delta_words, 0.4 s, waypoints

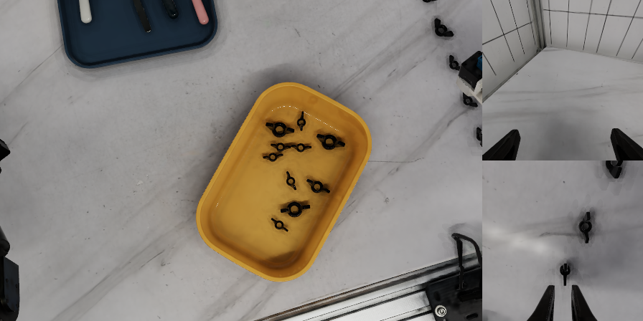R 334 738 137, -6 99 8, 80 0 60, 19. L -395 673 131, -57 32 76, 79 -3 61, 92. Camera 772, -1 99 15, 100 1 0

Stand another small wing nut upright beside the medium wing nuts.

R left 95 up 60 near 15 tipaway 2 ccw 2 tipleft 2 open 8 L open 1
